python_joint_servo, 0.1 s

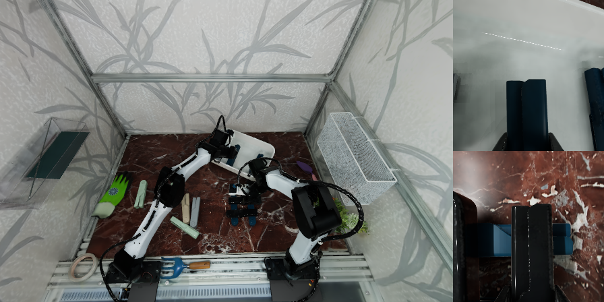R joints 19 100 58 -40 -25 -68, 278 -135 50, -2 44 -90, 100 -1 -3, 30. L joints -33 156 141 -29 12 -17, 552 -99 61, 47 -55 -69, -47 -82 34, 29. Camera -108 -38 891, 63 -2 -78, -2 -100 1
right.servo_j([0.333, 1.740, 1.017, -0.699, -0.432, -1.181])
right.gripper.move(0.030)
left.servo_j([-0.581, 2.723, 2.456, -0.505, 0.209, -0.290])
left.gripper.move(0.029)

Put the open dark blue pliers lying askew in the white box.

right.servo_j([0.334, 1.733, 1.025, -0.696, -0.470, -1.192])
right.gripper.move(0.000)
left.servo_j([-0.569, 2.717, 2.396, -0.370, 0.190, -0.295])
left.gripper.move(0.000)
